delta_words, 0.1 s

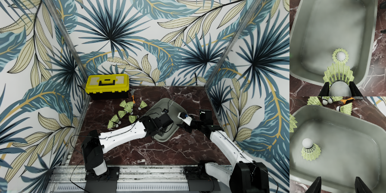R 251 756 375, -65 59 47, 47 -18 86, 49. L 103 718 323, 27 85 45, 85 1 -53, 26. Camera 897, 1 79 62, 100 -2 0

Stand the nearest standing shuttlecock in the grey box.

R right 0 open 1 L right 24 down 5 away 23 tipaway 0 close 11
